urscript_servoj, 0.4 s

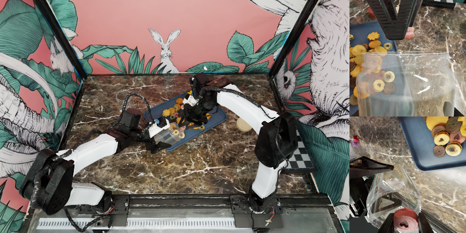R joints 32 105 93 -66 -36 30, 276 -19 177, -18 58 -79, 3 -80 -60, 28. L joints -27 77 37 -3 38 30, 248 56 128, 21 -82 -53, -97 -26 2, 82. Camera -139 8 871, 55 1 -83, 0 -100 -2
servoj([0.5587, 1.8358, 1.6201, -1.1559, -0.6255, 0.5153]) # right
rq_move(179) # right
servoj([-0.4651, 1.3436, 0.6405, -0.0478, 0.6661, 0.5175]) # left
rq_move(30) # left

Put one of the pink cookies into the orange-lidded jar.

servoj([0.5660, 1.7864, 1.6236, -1.1597, -0.6548, 0.5362]) # right
rq_move(191) # right
rq_move(142) # left
